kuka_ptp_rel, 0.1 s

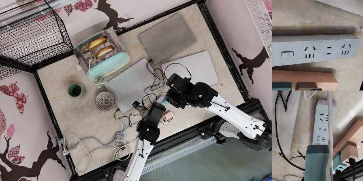R joints 31 98 90 -73 -17 91, 271 -83 179, -2 33 -94, -86 -49 -15, 26. L joints -48 98 76 -52 6 -76, 233 12 114, 11 -26 -96, 43 -86 28, 0. Camera 327 70 959, 7 -3 -100, -39 -92 0

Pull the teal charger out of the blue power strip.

R: PTP_REL {A1 -0.57, A2 -1.84, A3 -2.67, A4 3.22, A5 -1.29, A6 -0.96}
R: GRIP(0.0)
L: PTP_REL {A1 0.48, A2 -0.85, A3 1.90, A4 -2.32, A5 0.50, A6 0.62}
